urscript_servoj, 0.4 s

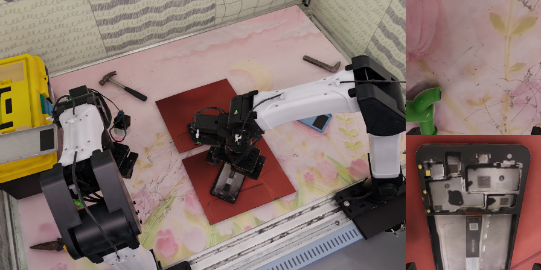R joints 59 114 83 -59 1 105, 190 10 45, 0 -1 -100, -73 -69 1, 90. L joints -1 96 70 -64 -2 39, 291 300 88, -2 0 -100, -65 -76 1, 89. Camera -122 236 837, 47 -21 -86, -40 -92 0
servoj([1.0292, 1.9929, 1.4484, -1.0251, 0.0147, 1.8377]) # right
rq_move(2) # right
servoj([-0.0240, 1.6816, 1.2173, -1.1224, -0.0293, 0.6851]) # left
rq_move(4) # left

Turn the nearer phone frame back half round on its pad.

servoj([1.0275, 2.0375, 1.4176, -0.9577, 0.0139, 1.8449]) # right
rq_move(1) # right
rq_move(0) # left
